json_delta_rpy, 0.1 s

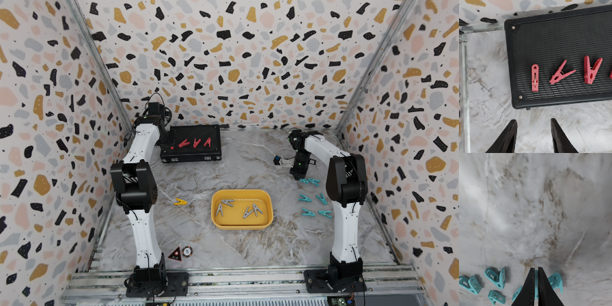R 410 -257 41, -8 -9 -99, 89 -46 -3, 3. L 529 330 155, 47 1 -88, -4 -100 -4, 41. Camera -134 80 879, 64 -3 -77, -2 -100 2

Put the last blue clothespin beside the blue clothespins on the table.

{"right": {"position": {"x": 0.1, "y": -0.3, "z": -1.0}, "grip": 0.00}, "left": {"grip": 0.45}}
